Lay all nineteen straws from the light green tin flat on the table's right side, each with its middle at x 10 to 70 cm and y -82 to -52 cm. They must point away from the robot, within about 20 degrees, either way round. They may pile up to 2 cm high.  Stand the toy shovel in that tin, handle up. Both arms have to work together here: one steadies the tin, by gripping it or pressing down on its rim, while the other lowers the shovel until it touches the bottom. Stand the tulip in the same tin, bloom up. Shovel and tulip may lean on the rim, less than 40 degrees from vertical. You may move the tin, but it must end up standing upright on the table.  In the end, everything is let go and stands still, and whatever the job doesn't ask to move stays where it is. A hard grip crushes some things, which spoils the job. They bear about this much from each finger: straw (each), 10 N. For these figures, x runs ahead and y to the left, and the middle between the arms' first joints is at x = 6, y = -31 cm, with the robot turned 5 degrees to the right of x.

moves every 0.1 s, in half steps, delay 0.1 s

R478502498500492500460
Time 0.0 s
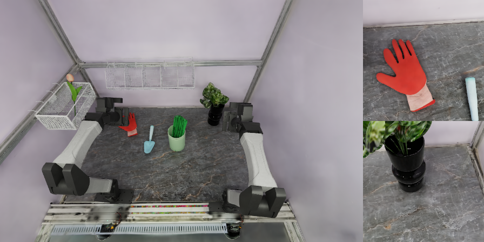C551 R568665372507567574600498492072 L413671387501568573600503495074

R456504499503484501460
R429506495503472501472
R414510490503466501493
R428520488499470503512
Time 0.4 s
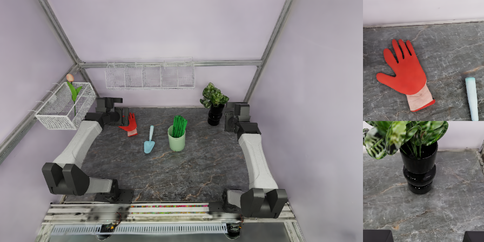C551 R562663372502564576600498499028 L413671387501568573600503495074

R426530483496468502500
R419536481494464502500
R419536481494464502500
R414532479497462503500
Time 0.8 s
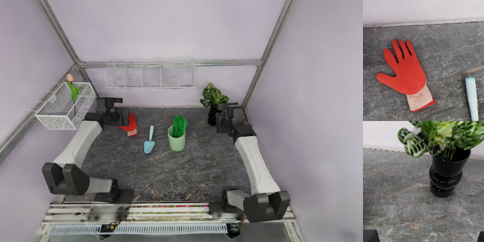C551 R549663371488563577598498517032 L413671387501568573600503495074

R413530477499462503500
R421530476499464503500
R416530474499464503500
R416530474499462503500
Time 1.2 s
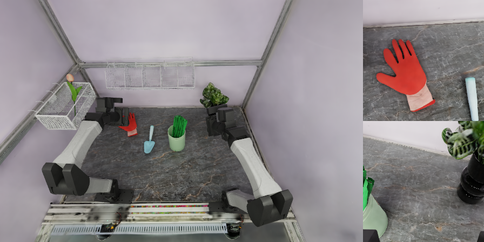C551 R538664369476561575595499532032 L413671387501568573600503495074

R420530474497464503500
R420530472499462503500
R416532470499462503500
R422534469498464501500
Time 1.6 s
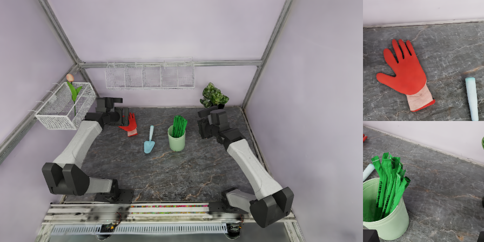C551 R527665366462559571588499547032 L413671387501568573600503495074

R419534466498464501500
R424532468498466501500
R427534469498466501500
R449536476496474500500
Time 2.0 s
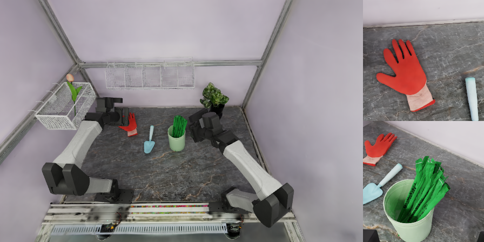C551 R515665362450556566579499562032 L413671387501568573600503495074

R459540478495478498500
R461544479492480497500
R460544477492480497500
R464546480492482497500
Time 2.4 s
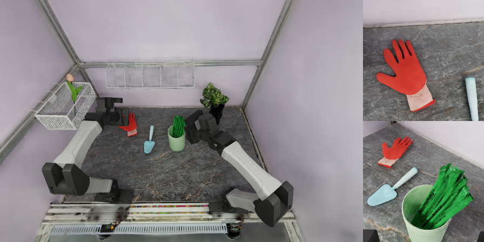C551 R509665360443554562573498568032 L413671387501568573600503495074

R469548482491484495500
R474548485491486493500
R476548484489486494500
R476548484490486496500
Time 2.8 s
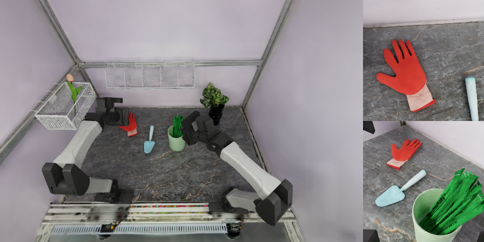C551 R505665358440553560569498572032 L413671387501568573600503495074

R475546482491486495500
R478546483491488495500
R483546485489490494500
R491546489489492494500
